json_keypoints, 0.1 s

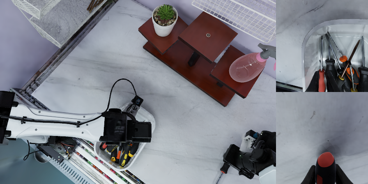R 329 -319 31, 5 -1 -100, 1 -100 1, 31. L 201 99 84, 25 18 -95, 3 -98 -18, 15. Camera 148 -5 759, 26 17 -95, 57 -82 0
{"right": {"points": [322.5, -318.1, 150.8, 328.3, -294.1, 30.6, 328.8, -344.8, 31.2]}, "left": {"points": [170.9, 77.4, 198.3, 201.7, 81.5, 81.0, 200.8, 115.9, 87.2]}}

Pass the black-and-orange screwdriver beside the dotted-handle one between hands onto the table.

{"right": {"points": [313.6, -316.4, 140.9, 311.4, -306.5, 20.9, 311.4, -326.5, 21.0]}, "left": {"points": [170.8, 78.5, 197.4, 200.7, 83.7, 80.1, 199.8, 117.2, 86.3]}}
